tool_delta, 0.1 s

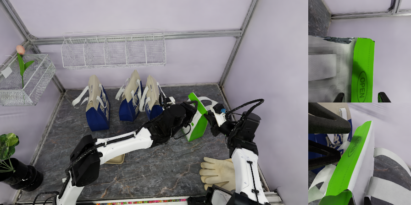R 232 597 422, -52 27 81, 80 -19 57, 8. L 168 560 444, 65 17 74, 16 -98 9, 39. Camera 824, -1 77 64, 100 2 0

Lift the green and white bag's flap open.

R500500500500500500499 L498498506501500502501
